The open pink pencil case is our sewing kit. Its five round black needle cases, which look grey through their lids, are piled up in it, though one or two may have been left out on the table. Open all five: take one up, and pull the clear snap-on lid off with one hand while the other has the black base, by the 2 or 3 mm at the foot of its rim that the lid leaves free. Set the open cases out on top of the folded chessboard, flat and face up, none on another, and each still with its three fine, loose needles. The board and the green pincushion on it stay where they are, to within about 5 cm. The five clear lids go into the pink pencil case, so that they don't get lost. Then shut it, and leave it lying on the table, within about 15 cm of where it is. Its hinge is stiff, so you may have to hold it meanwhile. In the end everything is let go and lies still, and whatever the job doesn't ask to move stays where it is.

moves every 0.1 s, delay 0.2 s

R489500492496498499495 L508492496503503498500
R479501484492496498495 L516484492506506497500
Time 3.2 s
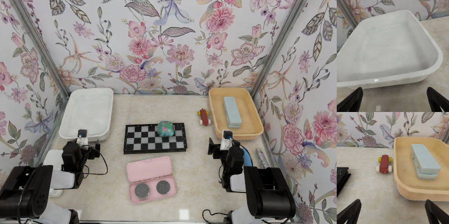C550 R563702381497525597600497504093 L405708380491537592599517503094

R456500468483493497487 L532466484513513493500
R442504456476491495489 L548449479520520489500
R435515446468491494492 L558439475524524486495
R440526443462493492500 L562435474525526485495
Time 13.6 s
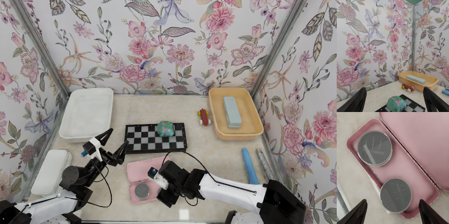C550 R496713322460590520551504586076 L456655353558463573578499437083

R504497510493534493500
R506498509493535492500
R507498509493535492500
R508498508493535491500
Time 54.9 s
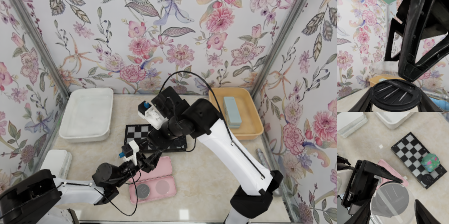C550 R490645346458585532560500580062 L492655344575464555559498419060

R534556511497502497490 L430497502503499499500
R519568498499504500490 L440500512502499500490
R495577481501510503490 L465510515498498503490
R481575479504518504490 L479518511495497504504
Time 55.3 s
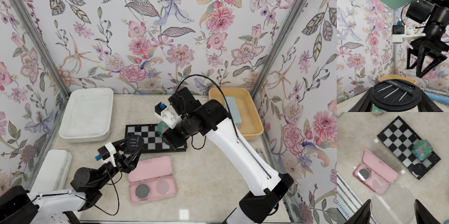C550 R505665347467590529565500576062 L467651348568458560566500425060

R472573479506525505490 L487515504496495503500
R473572482506530506490 L483512505497491502500
R477570485506534506490 L479511509497487502490
R480568486507536506490 L477512512497485502490
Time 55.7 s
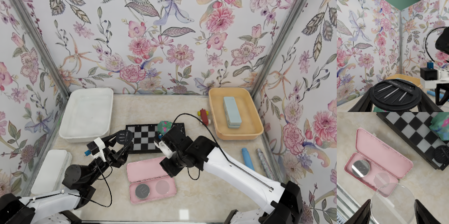C550 R500689336472590532573498568062 L463652350567460562568500427060

R484560493506531506490 L481512511497487502504
R489556497505524505490 L485514509497490503500
R496548504504517504490 L490513506497493503500
R498543506504512503490 L493512504498495502490
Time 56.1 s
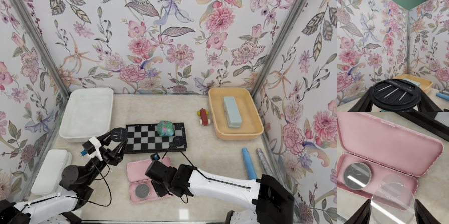C550 R495711329480588542588498547062 L458652352560460569576499434060

R499535505503507502490 L495511502498496502490
R500529503502504501490 L496511502498497502504
R501523502502503500490 L496511501498497502500
R502522501501502499490 L496511501498497502500
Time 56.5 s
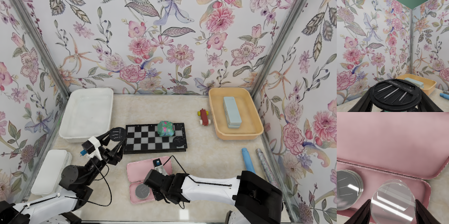C550 R494719330479587545591500541062 L457652353559460571577499436060

R505520500501502497490 L497509501499498502490
R508517499500502496490 L498504501
R509514498500502496490 L499501501500499501504
R509513498500502496490
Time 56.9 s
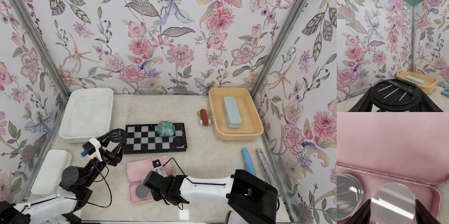C550 R492721331477586546591502541062 L456655353558463572578499437060

R510513498500502495490
R511514497500502495490 L500500499500500500490
R510512497500501495490
R506508498500501497490 L500500500500500500504
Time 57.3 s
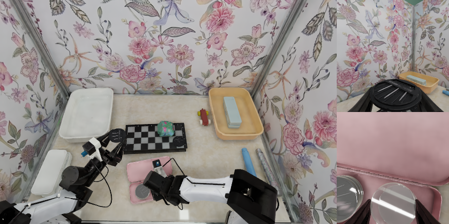C550 R493723331479586546592501540062 L456655353558463573578500438060

R503503499
R503503499
R503503499 L501500500500500500490
R503503499
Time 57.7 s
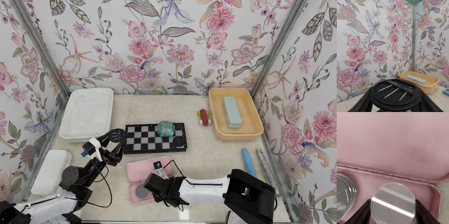C550 R494724331480586547592500539062 L456655353558463573578500438060

R502503499 L500500500500500500504
R502503499
R502502499
R502502499 L501500499500501500490
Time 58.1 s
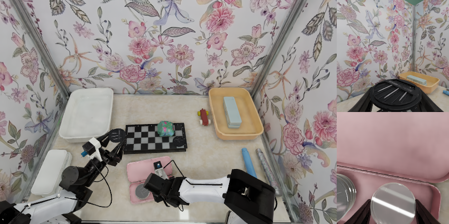C550 R494724331480586547592500539062 L456655353557463573578500438060

R502502499
R502502499 L501500499500501500504
R502502499499499499514
R502502499499499499514
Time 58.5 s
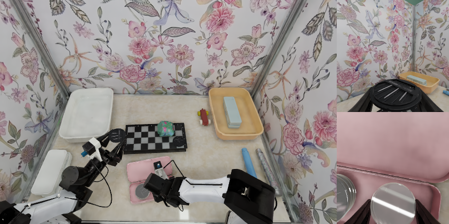C550 R494724331480586547592500539063 L456655353557463573578500438060

R502502498499499499511 L501500500500500500490
R502502498
L500500500500500499504
hold
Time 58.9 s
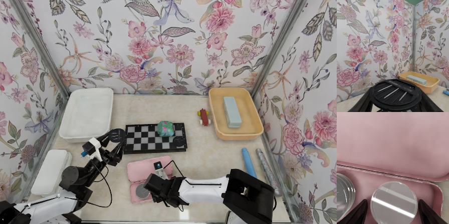C550 R494724331481586547592499539075 L456655353557463573578500438060

R500488498
R500476498 L500500500500500500490
R499459500
R497443502 L499499500501500500504
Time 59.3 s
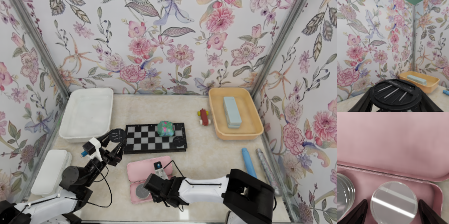C550 R495724330483587546592498539075 L456655353558463573578500438060

R494428510502495505500 L503499497
R497423514502491505500 L508499495
R507416522501482504500 L515499491500500500490
R513411526501474503500 L519499488
